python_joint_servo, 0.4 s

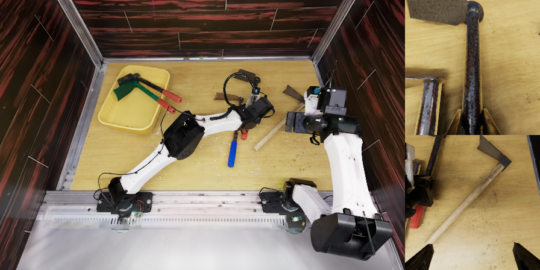R joints -10 51 50 -54 -3 -4, 236 -333 181, 57 -4 -82, -8 -100 0, 89. L joints -59 154 127 -21 -34 -30, 411 -201 17, 76 -20 -62, -27 -96 -1, 22. Camera -169 -1 829, 48 2 -88, 0 -100 -2
right.servo_j([-0.173, 0.889, 0.881, -0.950, -0.054, -0.073])
right.gripper.move(0.089)
left.servo_j([-1.029, 2.679, 2.216, -0.365, -0.586, -0.526])
left.gripper.move(0.022)

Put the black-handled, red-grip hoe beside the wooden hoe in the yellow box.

left.servo_j([-1.017, 2.476, 2.131, -0.559, -0.599, -0.592])
left.gripper.move(0.000)
